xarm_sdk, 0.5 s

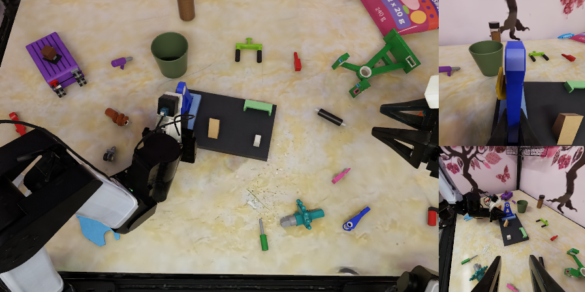R 249 -230 236, 44 85 -30, 89 -46 1, 40. L 356 99 52, 93 -20 -30, -21 -98 0, 12. Camera -2 12 712, 41 1 -91, 1 -100 -1
right.set_servo_cartesian([249.4, -229.6, 236.0, 178.9, -72.8, 63.7])
right.set_gripper_position(365)
left.set_servo_cartesian([356.1, 98.9, 52.5, 179.7, -72.4, -11.6])
left.set_gripper_position(111)

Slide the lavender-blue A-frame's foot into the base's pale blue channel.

right.set_servo_cartesian([249.4, -229.6, 236.0, 179.1, -72.8, 63.5])
right.set_gripper_position(364)
left.set_servo_cartesian([356.0, 97.0, 53.3, 179.5, -72.9, -11.8])
left.set_gripper_position(230)
